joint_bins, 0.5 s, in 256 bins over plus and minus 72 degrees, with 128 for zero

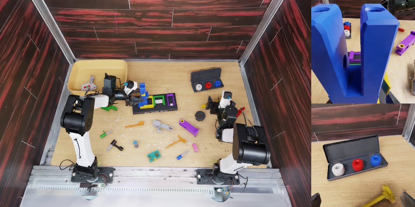R joints -8 90 18 59 -6 3, 385 -337 111, 97 -2 -23, -4 -100 -8, 95. L joints -10 115 61 16 68 36, 399 78 111, 12 -96 -24, -99 -13 1, 56. Camera -137 -15 981, 49 2 -87, 2 -100 -1

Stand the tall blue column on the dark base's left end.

128 128 128 128 128 128 255 128 128 128 129 128 128 152
